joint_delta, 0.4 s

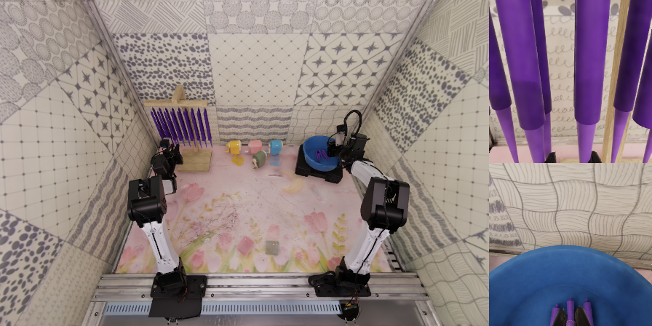R joints -12 114 83 5 -19 -9, 578 -365 183, 90 15 -41, 16 -99 -1, 8. L joints 13 122 65 57 16 1, 571 401 170, 100 -2 1, -2 -100 -1, 22. Camera -119 61 881, 63 0 -77, 0 -100 0

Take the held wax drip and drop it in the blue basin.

R513534533428521480514 L491507500489488498495
